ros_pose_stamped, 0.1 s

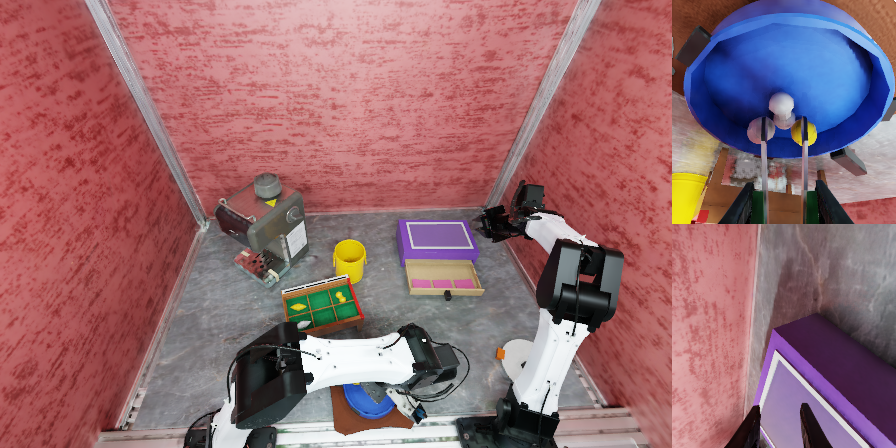R 536 -412 134, 67 23 -71, -67 -24 -71, 23. L 123 -10 87, 31 27 -91, -68 73 -1, 38. Camera -99 62 803, 70 -1 -71, -4 -100 -2
right_pose: {position: {x: 0.5360, y: -0.4118, z: 0.1343}, orientation: {x: -0.756, y: 0.532, z: -0.224, w: 0.309}}
right_gripper: {position: 0.0232}
left_pose: {position: {x: 0.1228, y: -0.0099, z: 0.0868}, orientation: {x: -0.359, y: 0.909, z: 0.071, w: 0.199}}
left_gripper: {position: 0.0377}

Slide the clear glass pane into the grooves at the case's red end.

right_pose: {position: {x: 0.5360, y: -0.4118, z: 0.1344}, orientation: {x: -0.757, y: 0.531, z: -0.224, w: 0.309}}
right_gripper: {position: 0.0242}
left_pose: {position: {x: 0.1222, y: -0.0115, z: 0.0760}, orientation: {x: -0.357, y: 0.909, z: 0.081, w: 0.201}}
left_gripper: {position: 0.0367}
